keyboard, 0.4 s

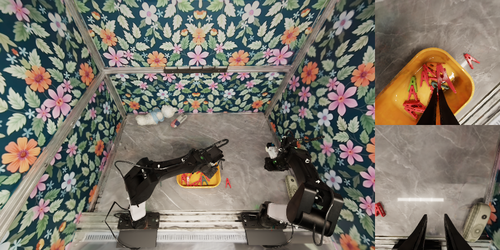R 439 798 347, -1 98 20, 100 1 0, 31. L 108 801 337, 27 93 24, 69 -2 -72, 3. Camera 904, -1 77 63, 100 1 0

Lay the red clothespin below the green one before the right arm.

R> x1 L> d33 f1 w1 k2 q6 j1 x3
